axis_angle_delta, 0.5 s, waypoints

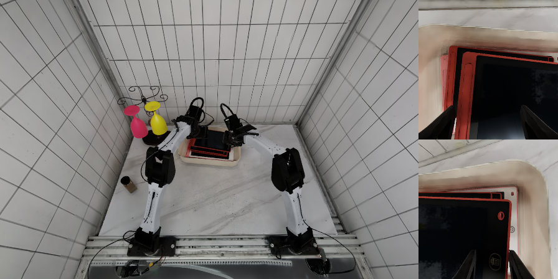R 505 -63 117, 52 12 -85, -13 -97 -22, 37. L 541 109 122, 43 -19 -88, -11 -98 15, 73. Camera -119 51 892, 63 0 -77, -1 -100 -1

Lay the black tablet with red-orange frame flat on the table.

right position: -4.1 -0.1 5.4; rotation: 0.77 -0.40 0.49 10.6
left position: -5.6 -6.2 4.3; rotation: -0.87 -0.04 -0.49 7.2; gripper: 7.2
